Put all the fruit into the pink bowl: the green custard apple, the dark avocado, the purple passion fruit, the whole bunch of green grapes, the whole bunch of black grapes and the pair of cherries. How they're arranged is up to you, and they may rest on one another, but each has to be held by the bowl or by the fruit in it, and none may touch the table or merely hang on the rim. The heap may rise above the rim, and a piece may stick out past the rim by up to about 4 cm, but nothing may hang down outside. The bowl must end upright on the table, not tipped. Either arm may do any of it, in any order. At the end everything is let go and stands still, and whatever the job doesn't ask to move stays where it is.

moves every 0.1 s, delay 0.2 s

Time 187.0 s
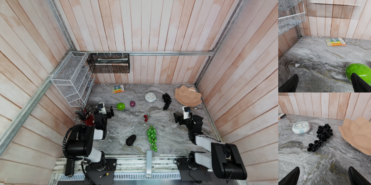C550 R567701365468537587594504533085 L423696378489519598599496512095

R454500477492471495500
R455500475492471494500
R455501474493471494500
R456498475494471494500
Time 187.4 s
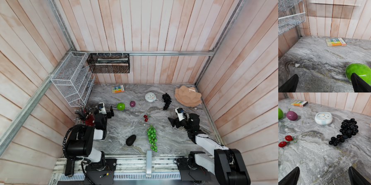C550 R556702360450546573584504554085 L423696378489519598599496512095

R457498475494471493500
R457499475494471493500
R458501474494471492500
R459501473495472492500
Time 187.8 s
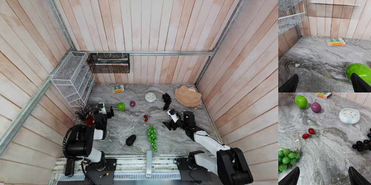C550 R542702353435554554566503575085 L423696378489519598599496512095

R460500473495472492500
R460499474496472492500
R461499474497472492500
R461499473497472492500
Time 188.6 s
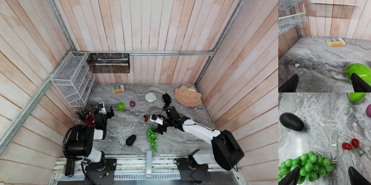C550 R516703339428569510516503599085 L423696378489519598599496512095

R467501474500474490500
R468502475501474489500
R468501474501474489500
R469502475502474489500
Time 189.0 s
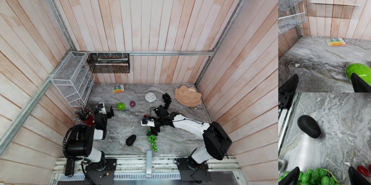C550 R503703332434575491488502599085 L423696378489519598599496512095

R470503474502474489500
R473504475502475489500
R484503480501481491500
R489503483501483491500
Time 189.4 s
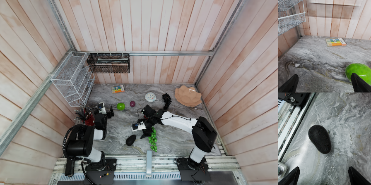C550 R490703325445580478463500593085 L423696378489519598599496512095

R493503484501485492500
R489502486501486493500
R491503484501487493500
R497503487500491494500
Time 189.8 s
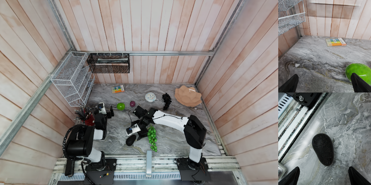C550 R483703321454584472448500585085 L423696378489519598599496512095

R499503490499492494500
R499502491499493495500
R496502492499493495500
R496502490500492495500
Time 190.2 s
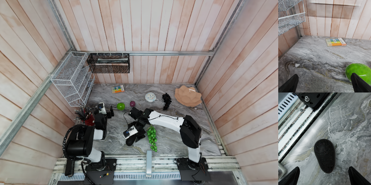C550 R480704319459586469440500580085 L423696378489519598599496512095

R497502490500492495500
R497502490499493495500
R500502492499495496500
R503503494498497496500
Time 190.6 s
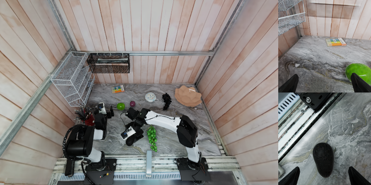C550 R477704318462587469435500576085 L423696378489519598599496512095

R505502494498497497500
R504502495498498497500
R504502495498498497500
R504502495498498497500
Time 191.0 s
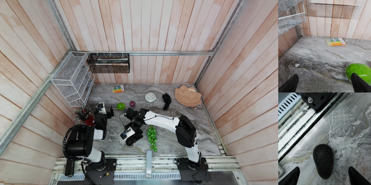C550 R477704317464587468434500575085 L423696378489519598599496512095

R503502496498499497500
R501501497
R500500497
hold
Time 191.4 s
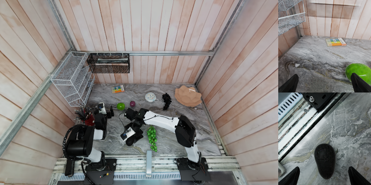C550 R477704316466588467433502574085 L423696378489519598599496512095

hold
hold
hold
hold
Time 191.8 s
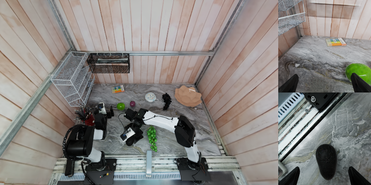C550 R478704316467588466433503574085 L423696378489519598599496512095

R500500506500497501500
R501501511500494501500
R499513507500492501500
R499524501499492501500
R501524498499494500500
R501524496498497500500
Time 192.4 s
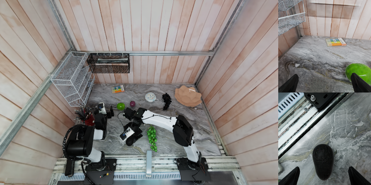C550 R476705317468588466429501570085 L423696378489519598599496512095

R500523495
R499522496
R499522496
R499517496
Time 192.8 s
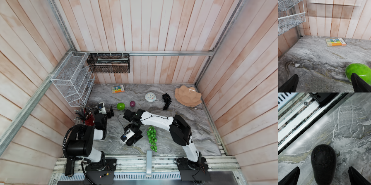C550 R477712317470588464427502568085 L423696378489519598599496512095

R499514495
R499513495
R500514494
R501516494
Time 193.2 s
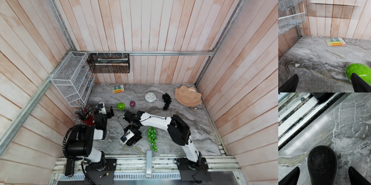C550 R476715317469588465426501568085 L423696378489519598599496512095

R502514494
R502512495
R502510495
R503509495498500499495
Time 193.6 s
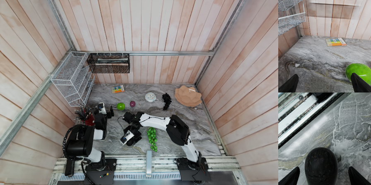C550 R475717317469588465426501567085 L423696378489519598599496512095

R503510494498500499495
R503509494498500499492
R504509494497500499492
R504508495498501499492
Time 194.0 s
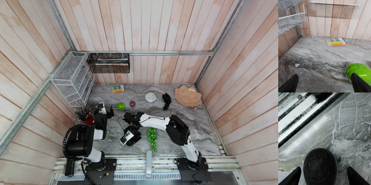C550 R475718317468588465426500567079 L423696378489519598599496512095

R504508495497501499492
R503506496498501499492
R500501498498501500492
R499500499499501500492
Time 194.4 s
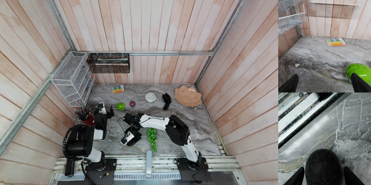C550 R476720316469588464426501567067 L423696378489519598599496512095

R500500499499500500492
R501501500500500499492
R501501500500500499492
R501501500500500499492
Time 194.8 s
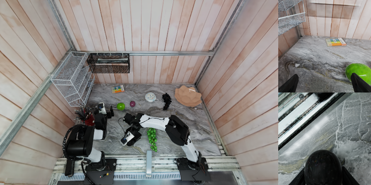C550 R475720315469588463426502567057 L423696378489519598599496512095

R501500500500500499492
R500500500500500500506
R500489501
R500479501
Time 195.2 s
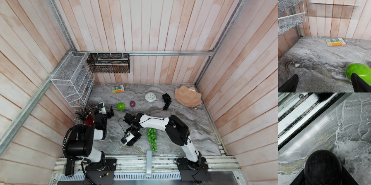C550 R475720315469588463426502567055 L423696378489519598599496512095

R499461501500502500500
R498445501501504501500
R498433501501511502500
R501426500502517502500
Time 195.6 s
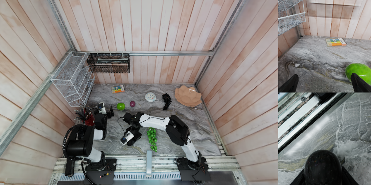C550 R475715315470588463427504568055 L423696378489519598599496512095

R504423501502521502500
R504424505503523502500
R511435512503523501500
R519445517503522500500
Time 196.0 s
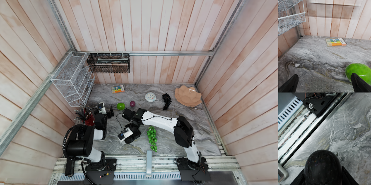C550 R474697315464587467439504579055 L423696378489519598599496512095

R528459523503522500500
R534466529503522501500
R539476535504522502500
R541485535504522501500
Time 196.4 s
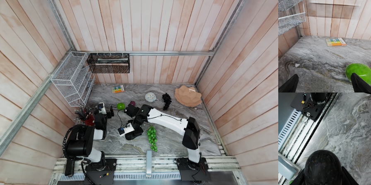C550 R478687317460588473453506588055 L423696378489519598599496512095

R538491534505521502500
R535491534506520503500
R534490535507519503500
R533488536507519504500
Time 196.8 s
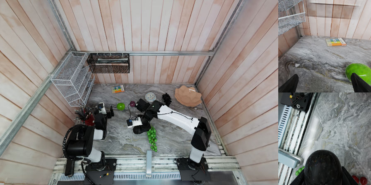C550 R491687326458589481473508596055 L423696378489519598599496512095

R533488536508519504500
R534489536507520503500
R535489536507520503500
R535489536508519503500
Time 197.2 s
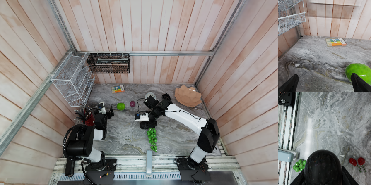C550 R504688336455589490495508600055 L423696378489519598599496512095

R536490535508519502500
R536490534508519502500
R536490535508519502500
R537491535508519502500
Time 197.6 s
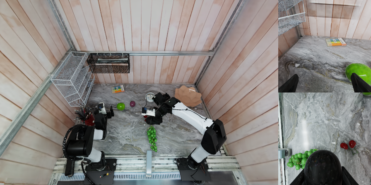C550 R513689344455589498512508599055 L423696378489519598599496512095

R537491535508519501500
R537491534508519501500
R537490534508519501500
R538490534508519500500
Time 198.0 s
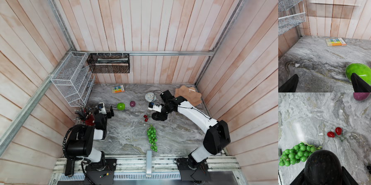C550 R524690353455589507531508595055 L423696378489519598599496512095

R538490535508520500500
R539490535508520500500
R539492534507520499500
R540493534507519499500
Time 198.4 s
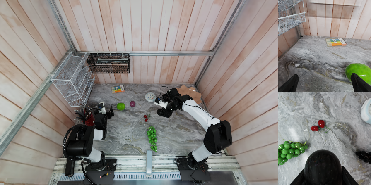C550 R535691362458589516548507587055 L423696378489519598599496512095

R540495534506519498500
R540496536506519498500
R540496538506520498500
R540493540507520498500
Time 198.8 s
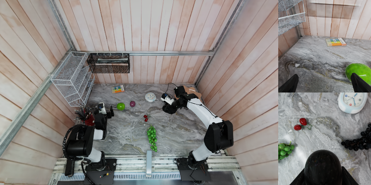C550 R547691369462589524564507576055 L423696378489519598599496512095

R540489542508520498500
R541487542508520498500
R542488541508520498500
R542489540508520497500
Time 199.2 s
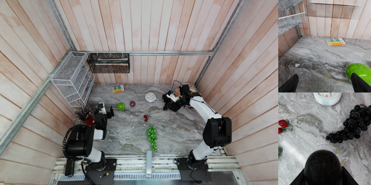C550 R558694378468590529577507563055 L423696378489519598599496512095

R543489540508521497500
R543489540507521497500
R544488540507521497500
R545488540507521496500
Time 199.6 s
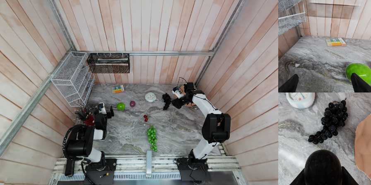C550 R570696388475590535589507545055 L423696378489519598599496512095

R546488539507521496500
R546488538507521496500
R547490538507521496500
R547491537507522496500
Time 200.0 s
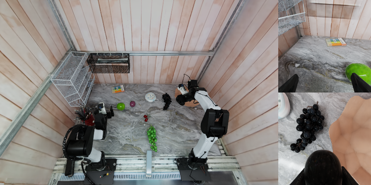C550 R579697396482590539595506530055 L423696378489519598599496512095

R544500535506522495500
R542508532506523495500
R538512529506522495500
R531515524507520495500
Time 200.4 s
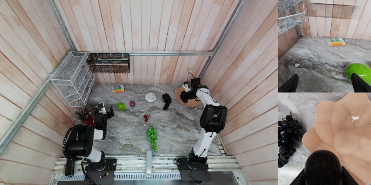C550 R590700405491591541599505511055 L423696378489519598599496512095

R525512521508517495500
R520510517508515495500
R517510513507513496500
R516510512506511496500
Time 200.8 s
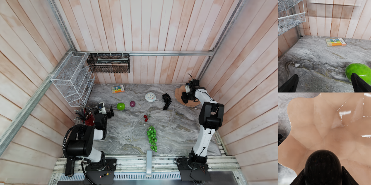C550 R596709409498591541600504495055 L423696378489519598599496512095

R515507511506509495500
R513503511506507495500
R512502510506505495500
R512502508505504496500
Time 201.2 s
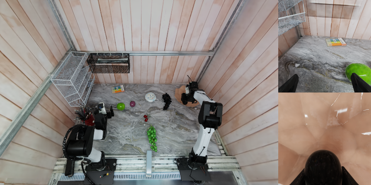C550 R597714410502591542599504486055 L423696378489519598599496512095

R512504507504503496500
R511505506503503496500
R510504505503503496514
R510503503502503496513
